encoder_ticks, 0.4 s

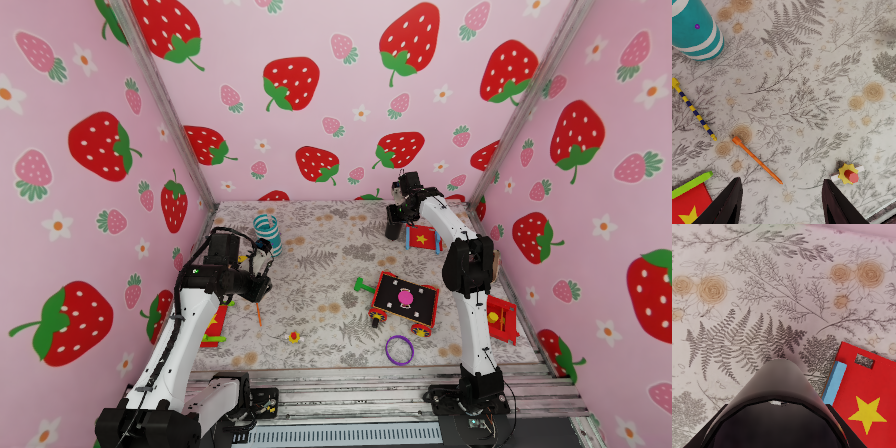R joints 13 137 129 -52 2 1, 570 -189 112, 49 8 -87, 17 -98 1, 60. L joints -3 62 60 -59 13 24, 253 256 190, 45 -26 -86, -49 -87 0, 53. Camera -132 66 863, 67 -2 -74, -2 -100 1
2193,3604,3510,1454,2068,2056,60,2016,2756,2731,1375,2201,2317,53

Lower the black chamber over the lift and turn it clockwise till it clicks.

2193,3621,3619,1364,2068,2057,18,2016,2756,2731,1375,2201,2317,53
